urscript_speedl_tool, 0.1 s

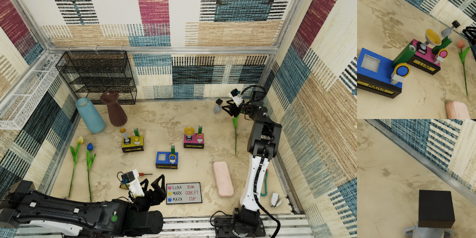R 270 782 727, -69 40 61, 65 -3 76, 51. L -100 678 248, 27 33 90, 81 -59 -3, 79. Camera 887, -1 78 62, 100 1 0

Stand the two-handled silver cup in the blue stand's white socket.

speedl(in_tool([-0.018, 0.026, 0.002, -0.05, 0.18, 0.07]), a=5) # right
rq_move(113) # right
speedl(in_tool([0.000, 0.000, 0.000, 0.00, 0.00, 0.00]), a=5) # left
rq_move(37) # left
